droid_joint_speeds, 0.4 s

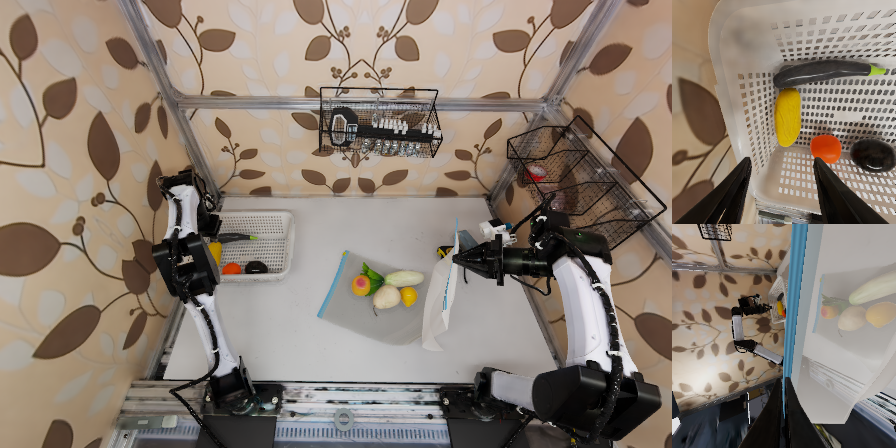R joints -15 73 79 -86 -65 12, 238 -210 323, 30 86 -41, -15 -38 -91, 3. L joints 20 131 128 -81 -8 20, 427 489 136, 4 17 -99, 1 -99 -17, 63. Camera -123 62 889, 63 1 -78, 1 -100 0

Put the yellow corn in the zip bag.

[0.00, 0.00, 0.00, 0.00, 0.00, 0.00, 1.00, 0.01, 0.09, 0.04, -0.02, 0.00, -0.02, 0.32]
